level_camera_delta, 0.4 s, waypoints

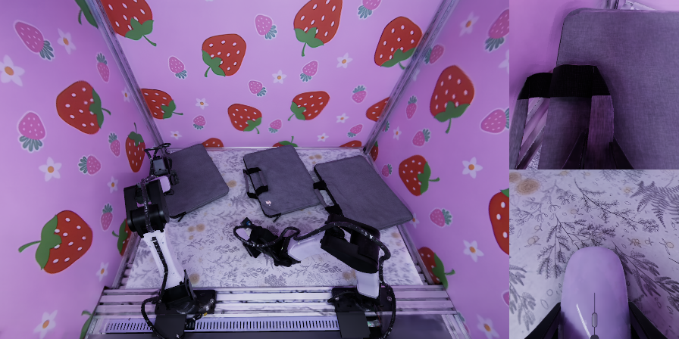R -32 866 352, -55 66 52, 69 0 73, 58. L -433 833 632, -35 71 61, 87 0 50, 19. Camera 879, -1 77 64, 100 1 0

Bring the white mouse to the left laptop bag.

R502464500500501500494 L508498491500497500494
